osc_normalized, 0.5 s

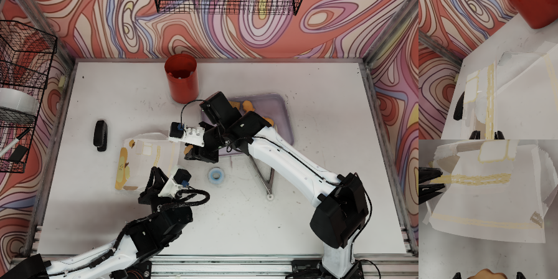R 318 92 155, -2 67 -74, 100 -3 -6, 40. L 264 185 140, 95 26 -20, 4 -70 -71, 12. Camera 34 34 906, 39 0 -92, 0 -100 0

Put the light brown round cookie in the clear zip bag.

[-0.009, 0.306, -0.237, 0.018, 0.004, -0.021, 0.21, 0.000, 0.000, 0.000, 0.000, 0.000, 0.000, 1.00]
